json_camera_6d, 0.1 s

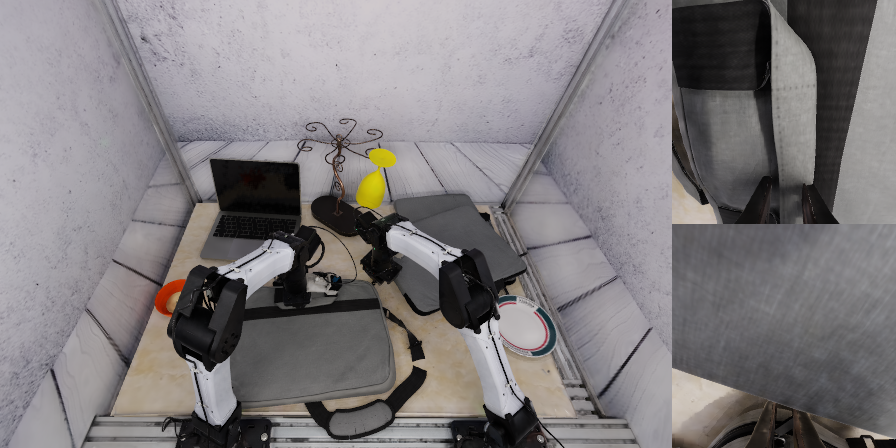R 127 167 976, 2 65 76, 74 51 -45, 10. L -97 212 897, 4 66 75, 11 74 -66, 19. Camera 876, 1 -66 -75
{"right": {"position": [0.127, 0.167, 0.976], "rotation": [0.675, -0.572, 0.465, 0.737, 0.506, -0.448], "gripper": 0.010}, "left": {"position": [-0.097, 0.212, 0.897], "rotation": [0.993, -0.111, 0.044, 0.112, 0.743, -0.659], "gripper": 0.019}}

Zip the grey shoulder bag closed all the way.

{"right": {"position": [0.138, 0.177, 0.969], "rotation": [0.830, -0.474, 0.294, 0.551, 0.610, -0.570], "gripper": 0.000}, "left": {"position": [-0.100, 0.210, 0.899], "rotation": [0.993, -0.107, 0.045, 0.110, 0.750, -0.653], "gripper": 0.006}}
